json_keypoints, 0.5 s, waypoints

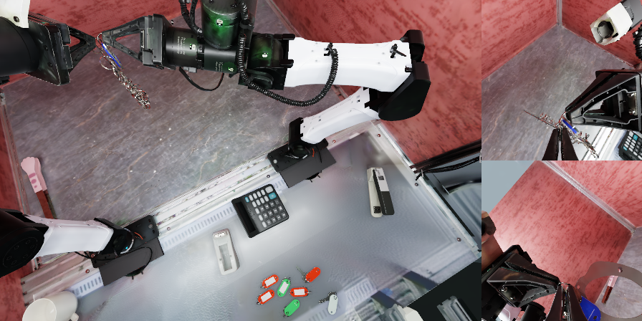R 206 18 443, 52 84 14, 55 -20 -81, 2. L 203 54 456, 50 -58 -64, -76 -65 0, 2. Camera -142 -30 714, 27 -12 -95, -47 -88 -2
{"right": {"points": [144.2, -83.4, 425.3, 200.1, 20.1, 451.5, 212.2, 15.8, 433.8]}, "left": {"points": [143.1, 124.5, 533.1, 194.7, 47.4, 456.3, 211.2, 61.3, 456.3]}}

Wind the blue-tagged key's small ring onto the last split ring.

{"right": {"points": [143.7, -80.9, 423.0, 202.4, 21.6, 446.5, 213.2, 17.2, 430.2]}, "left": {"points": [143.8, 121.4, 535.6, 194.4, 46.2, 456.2, 209.7, 59.0, 456.3]}}
